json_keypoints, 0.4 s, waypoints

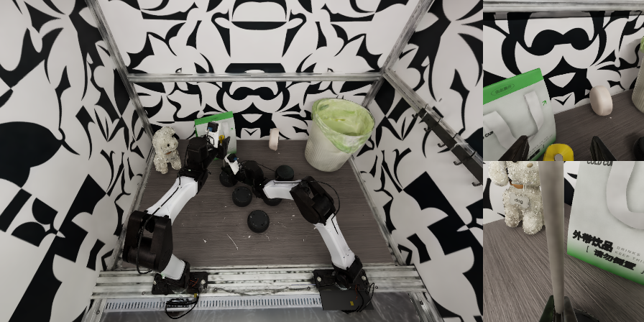R 468 151 99, 58 78 -24, 80 -60 0, 6. L 473 152 304, 90 -41 -13, -41 -91 0, 53. Camera -129 98 898, 63 -3 -78, -2 -100 2
{"right": {"points": [398.2, 58.0, 127.9, 457.8, 158.9, 98.9, 478.3, 143.4, 98.9]}, "left": {"points": [364.6, 200.9, 319.4, 457.8, 118.3, 303.9, 488.1, 185.1, 304.0]}}

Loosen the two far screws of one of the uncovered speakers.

{"right": {"points": [398.2, 58.0, 128.1, 460.0, 157.2, 99.0, 476.1, 145.2, 99.0]}, "left": {"points": [364.6, 201.3, 318.6, 458.4, 120.3, 302.4, 487.2, 183.7, 302.3]}}
